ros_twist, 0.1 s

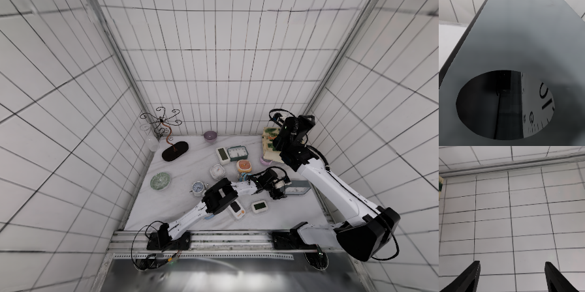R 379 -316 439, 62 -79 1, -10 -6 99, 71. L 250 -329 18, -5 -87 -49, -99 -2 13, 71. Camera -54 60 800, 65 0 -76, 0 -100 0

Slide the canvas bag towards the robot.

right_twist: {linear: {x: 0.107, y: 0.051, z: -0.054}, angular: {x: -0.06, y: 0.12, z: -0.01}}
right_gripper: {position: 0.062}
left_twist: {linear: {x: 0.002, y: 0.111, z: 0.135}, angular: {x: -0.06, y: -0.02, z: -0.02}}
left_gripper: {position: 0.072}
